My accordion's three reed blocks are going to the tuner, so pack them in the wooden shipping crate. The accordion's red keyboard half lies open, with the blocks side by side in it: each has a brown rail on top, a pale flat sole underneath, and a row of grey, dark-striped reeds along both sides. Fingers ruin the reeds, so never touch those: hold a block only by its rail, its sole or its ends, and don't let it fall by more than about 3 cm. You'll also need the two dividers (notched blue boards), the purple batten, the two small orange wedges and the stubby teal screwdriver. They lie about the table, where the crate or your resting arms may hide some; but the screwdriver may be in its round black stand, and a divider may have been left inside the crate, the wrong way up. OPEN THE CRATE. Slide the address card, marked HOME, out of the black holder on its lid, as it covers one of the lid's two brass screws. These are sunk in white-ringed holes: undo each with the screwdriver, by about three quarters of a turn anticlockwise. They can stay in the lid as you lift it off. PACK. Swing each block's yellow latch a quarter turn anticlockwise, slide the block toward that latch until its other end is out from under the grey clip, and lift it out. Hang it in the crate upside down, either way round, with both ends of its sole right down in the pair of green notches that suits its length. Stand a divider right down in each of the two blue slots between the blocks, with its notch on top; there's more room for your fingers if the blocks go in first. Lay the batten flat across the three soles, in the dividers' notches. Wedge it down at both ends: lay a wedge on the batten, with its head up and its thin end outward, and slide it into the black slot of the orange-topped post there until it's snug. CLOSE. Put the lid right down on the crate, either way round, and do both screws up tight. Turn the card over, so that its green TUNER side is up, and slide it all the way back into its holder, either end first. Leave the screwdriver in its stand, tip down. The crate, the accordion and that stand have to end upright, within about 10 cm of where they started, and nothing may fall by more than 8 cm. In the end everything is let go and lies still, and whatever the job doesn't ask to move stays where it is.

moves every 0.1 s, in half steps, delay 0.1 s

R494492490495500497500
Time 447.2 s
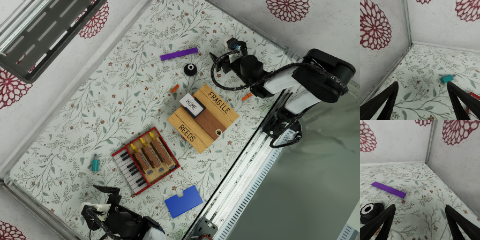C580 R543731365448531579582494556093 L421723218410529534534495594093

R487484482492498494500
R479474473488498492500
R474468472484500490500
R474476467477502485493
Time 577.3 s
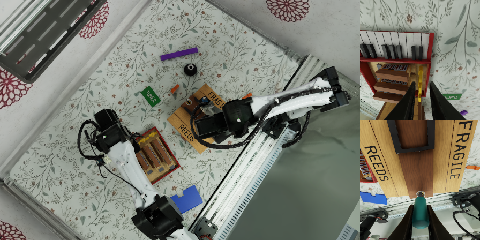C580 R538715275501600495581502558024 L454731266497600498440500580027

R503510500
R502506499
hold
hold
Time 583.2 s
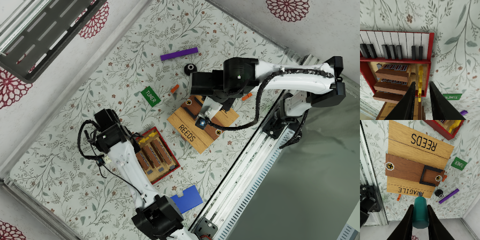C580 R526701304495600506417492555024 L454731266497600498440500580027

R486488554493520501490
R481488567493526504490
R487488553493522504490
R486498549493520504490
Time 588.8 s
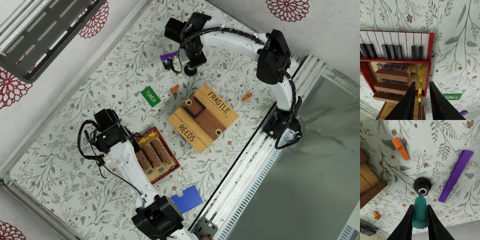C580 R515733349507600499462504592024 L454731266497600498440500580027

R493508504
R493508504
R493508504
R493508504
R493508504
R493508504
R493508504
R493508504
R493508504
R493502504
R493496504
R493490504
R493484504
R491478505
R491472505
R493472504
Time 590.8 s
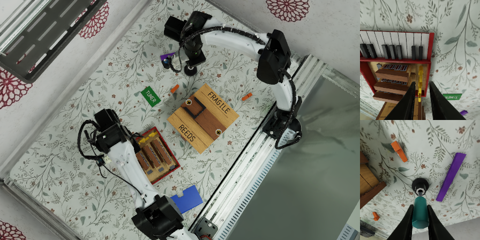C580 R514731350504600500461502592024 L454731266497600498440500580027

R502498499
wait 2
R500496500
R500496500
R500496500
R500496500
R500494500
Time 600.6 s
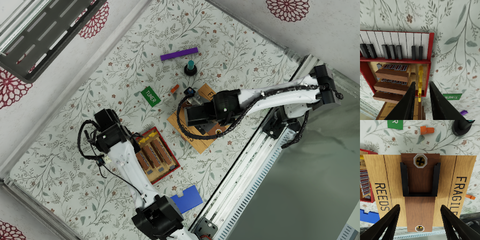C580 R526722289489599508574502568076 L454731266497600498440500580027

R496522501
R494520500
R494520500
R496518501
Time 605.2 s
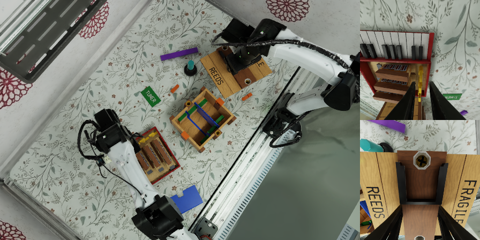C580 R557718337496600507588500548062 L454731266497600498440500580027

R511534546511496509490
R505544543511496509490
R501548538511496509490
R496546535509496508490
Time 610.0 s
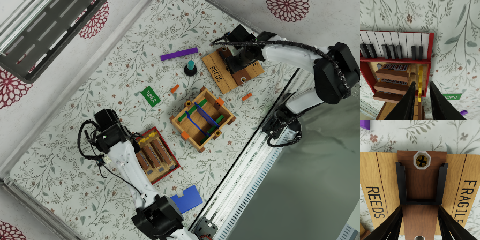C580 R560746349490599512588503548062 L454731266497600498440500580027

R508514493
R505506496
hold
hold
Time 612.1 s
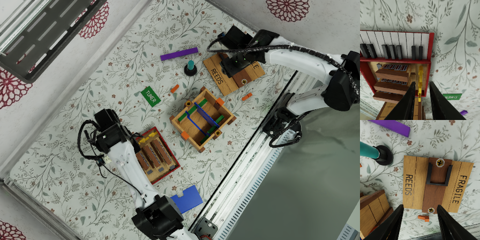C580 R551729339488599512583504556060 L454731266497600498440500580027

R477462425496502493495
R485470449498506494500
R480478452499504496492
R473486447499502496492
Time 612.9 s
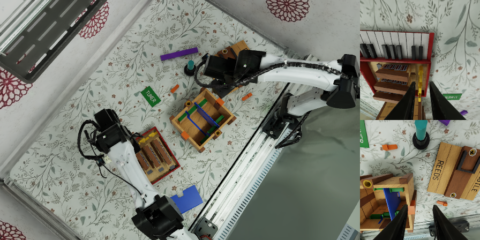C580 R540721317489599507577504564044 L454731266497600498440500580027

R454502440503498497500
R462500453
R467504462502502499490
R471508467503504500490
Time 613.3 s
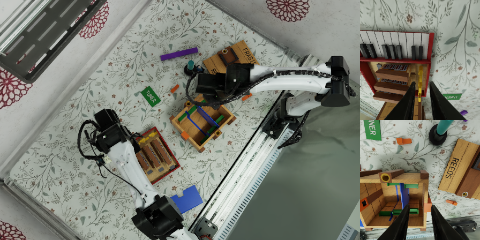C580 R533722307490599507574503567037 L454731266497600498440500580027

R470512465503502500495
R471512467
R472508477503502503500
R474504485
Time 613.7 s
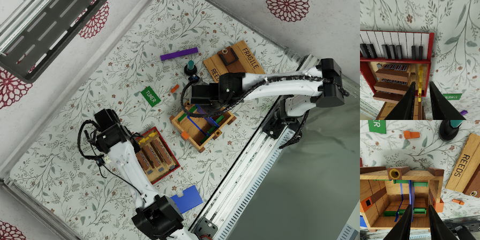C580 R530724301491599507573502568030 L454731266497600498440500580027

R478506490
R484508493
R485510495503502503500
R485512495
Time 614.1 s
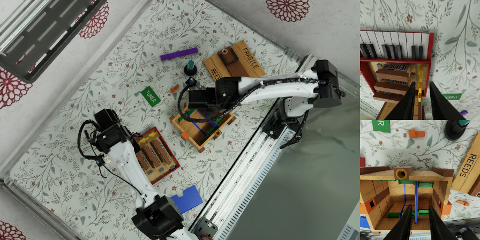C580 R528726299490599506573503568030 L454731266497600498440500580027

R488516495
R490516495
R493512498
R497510500
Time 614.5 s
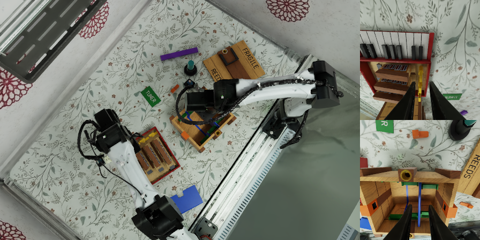C580 R526727298489599506573504569030 L454731266497600498440500580027

R500510503
R501510502
R501510502
R501510502
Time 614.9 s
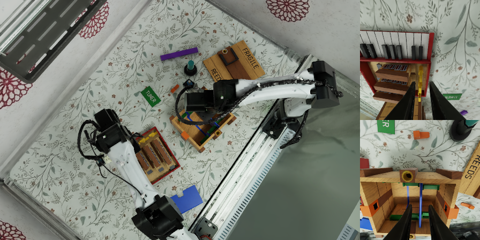C580 R525727298489599506573504568030 L454731266497600498440500580027

R504508502
R504506502
R504504502
hold
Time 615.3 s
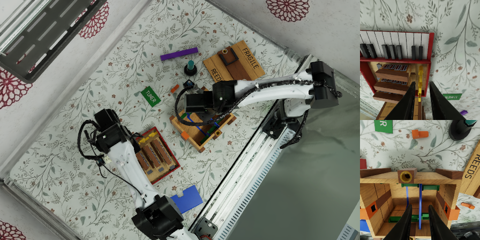C580 R526728298490599507574503568030 L454731266497600498440500580027

hold
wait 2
R498510501500498500492
R497520503500498500492
R497520503500498500495
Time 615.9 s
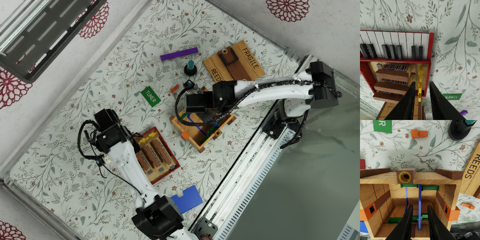C580 R526729298490599508574502568024 L454731266497600498440500580027

R494520502
R494518502
R494518502
R494518502
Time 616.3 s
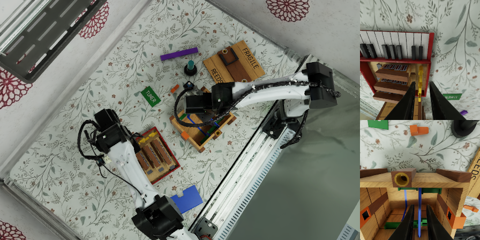C580 R526732298490599508574502568022 L454731266497600498440500580027

R494512502
R495512504
R495514504
R497512503
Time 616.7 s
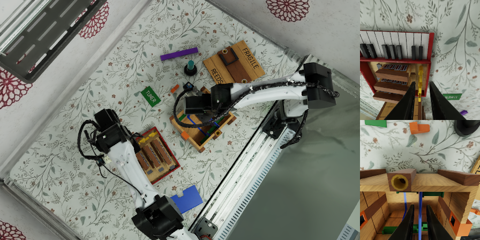C580 R526735298490599508574502568022 L454731266497600498440500580027

R497508503
R497502503
R497500503
hold
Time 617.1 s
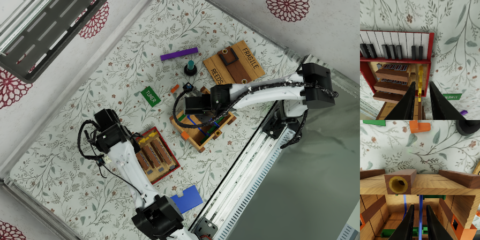C580 R525736298490599508574502568022 L454731266497600498440500580027

hold
R500500503502498499478
R500500500502500499478
R500500500501500502494
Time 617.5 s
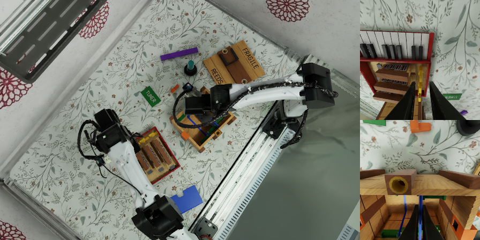C580 R525736298490599508573502568006 L454731266497600498440500580027

R498500501501500502495
R500500503500500500495
hold
R500494500
R499486498
R499474498
R499460498
R497448500
R499442498
R499438498
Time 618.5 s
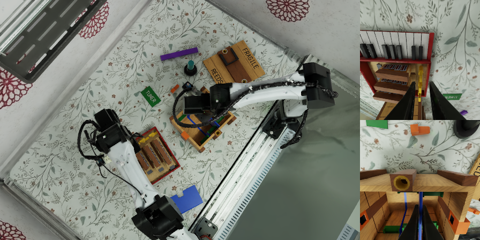C580 R525733298491599508573501568006 L454731266497600498440500580027

R499434498
R499432498
R502430499
R504426499
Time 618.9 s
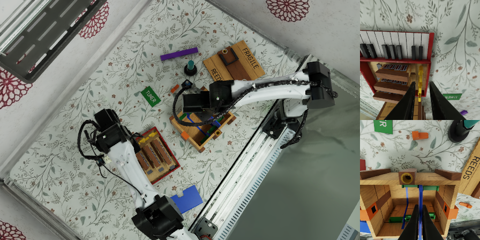C580 R525727298492599508573500568006 L454731266497600498440500580027

R504420499
R504418499498502507495
R506420498497502505495
R507440499
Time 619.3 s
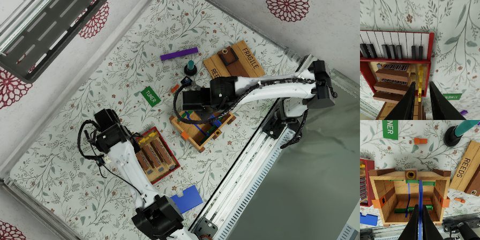C580 R524719298492599508573500568006 L454731266497600498440500580027

R508456501
R508470501
R506472500
R504472502
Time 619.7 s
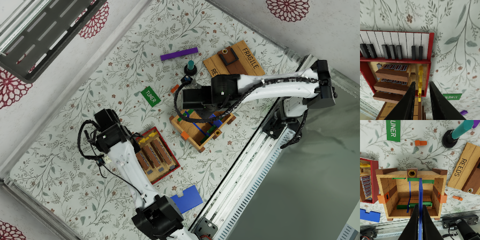C580 R524715298492599508573501568006 L454731266497600498440500580027

R503472500500502506495
R503476500500502506495
R504482499
R503492500
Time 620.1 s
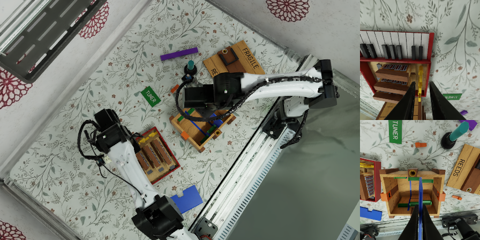C580 R524712298489599508573502568006 L454731266497600498440500580027

hold
hold
R497504500
hold
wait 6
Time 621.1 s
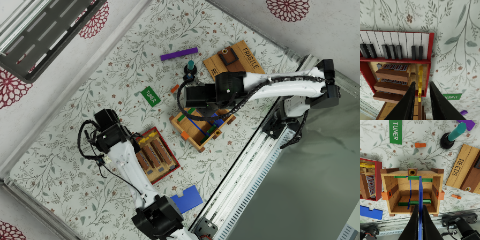C580 R525712298489599508573502568006 L454731266497600498440500580027

L514490501504510502506
L527482503508518503506
L546466508516532507513
L557444517526542512510
L563432525530550514515
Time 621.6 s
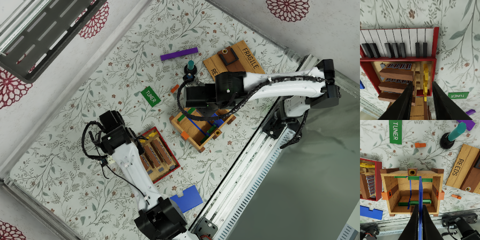C580 R525712298489599508573502568006 L459731264497600499446499584039

L562432529533552514510
L559440529531552515514
L561448525530552514510
L562448526530552514515
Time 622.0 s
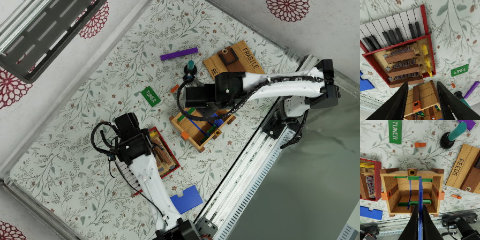C580 R525712298490599508573502568006 L470721265493599513469486594057

L562444529532554512510
R492496497491498508495 L563442530532554512514
R481494493483496514495 L562442529530554514509
R466490487471492525495 L563444528531554515514
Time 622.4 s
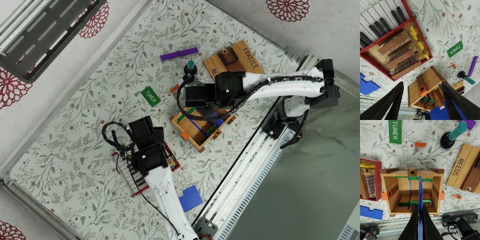C580 R524712298489599507574504567006 L480714267493596526494473596075

R455486481465488533495 L564444529533554514510
R449480475460486539495 L566442528533554514512
R443472470457484545495 L566440531533554514507
R440468467455482549495 L566440531533554514500
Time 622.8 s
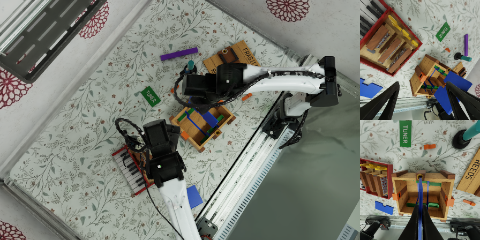C580 R519712298478597492573522565006 L490707268496592538519463591091

R436466465455482552495 L566440528533554514500
R435464464455480552495 L555448527530546511500
R433458462455480555495 L545454525528540511500
R431454462454480557495 L528466523522526507500
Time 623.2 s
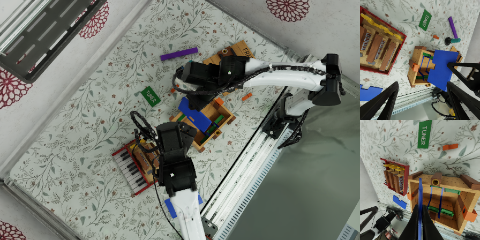C580 R511712296462588472565547559006 L499700270502588548541455579092

R435452464456480556495 L515476521517518504500
R447448469468482549495 L508482519515510503500
R453446469470484544495 L504482517513508502500
R458452473474486541495 L504482517513506502500
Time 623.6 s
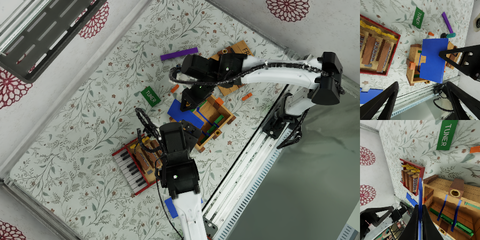C580 R504711293449574455553567551006 L502699270505586550547454575092

R465462475475488535495 L504482517513506502500
R469464479478490532495 L503482516513506502500
R473466481481490530495 L502486511510504502500
R474468482481490527495 L502490506506502500500
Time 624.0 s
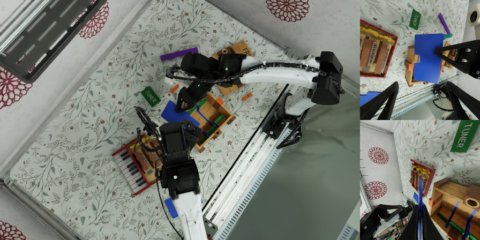C580 R499708291443563448544578545006 L502698272505584553549451572092

R474470482481490527495
R476474484481490527495
R481480484485490523495
R487480488490490519495
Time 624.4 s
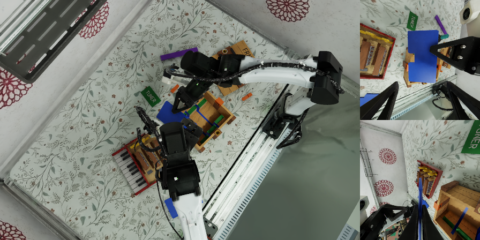C580 R496707290439555443538584540006 L502697272505583555550450571092

R490478488495492515495
R494480490496492514495
R494482490495492512495
R494482490496492514495
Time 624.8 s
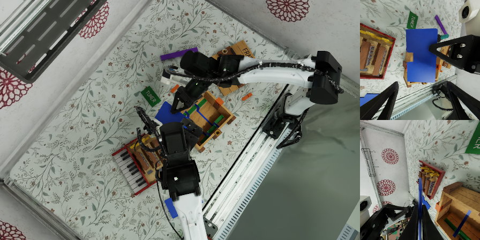C580 R496706289438552441536585538006 L502697272505583555550450571092

R496486493496494511495
R498492494498496507495
R500496497
hold
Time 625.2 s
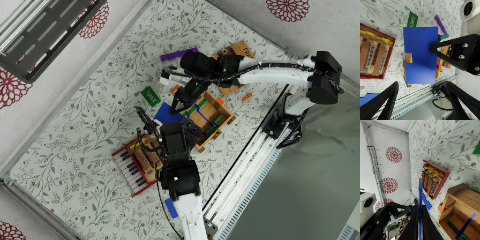C580 R495705288437548439531587537006 L502697272505583555550450571092

hold
hold
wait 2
L500516506
L499526511
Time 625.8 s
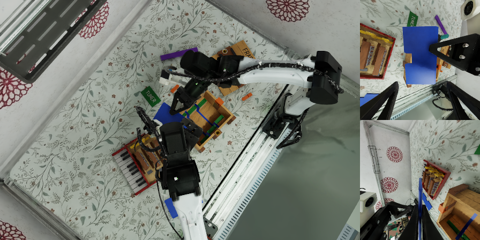C580 R495704288437548438530588537006 L502697272505583555550450571092

L499526514
L500522521
L500520524503500500500
L498524523
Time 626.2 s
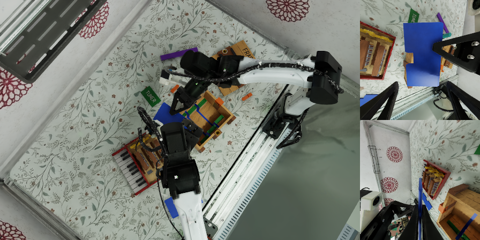C580 R495704288437548438530588537006 L503700273506584554550450571092

L497524521
L496518520
L497516521
L497518521
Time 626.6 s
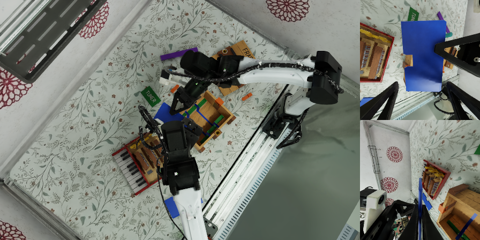C580 R495704288437548438530588537006 L503702274506584555550450571092

L498518520
L497516515
L498512513
L496510511
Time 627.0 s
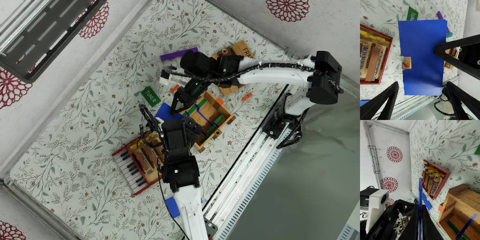C580 R495704288437548438530588537006 L503703275506583555550450570092

L496510511
L496508511
L497508508
L497504505
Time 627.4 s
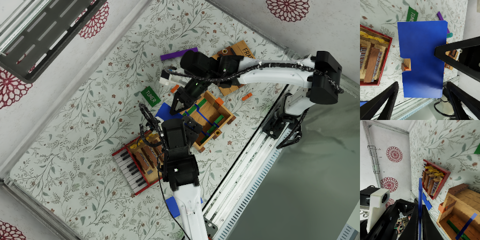C580 R495705288438548438531588537006 L503704276506583555550450571092

L498500504
hold
hold
hold
